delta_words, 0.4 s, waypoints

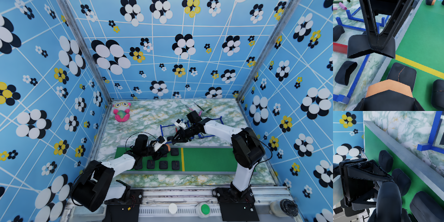R 43 767 392, -83 52 -22, 49 85 16, 24. L -17 800 352, 82 47 32, 40 -8 -91, 52. Camera 893, -1 77 63, 100 1 0

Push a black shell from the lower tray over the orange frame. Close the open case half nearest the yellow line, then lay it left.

R left 5 up 16 away 2 tipaway 2 tipleft 3 close 13 L left 1 up 15 away 6 tipaway 4 ccw 1 tipright 2 close 14
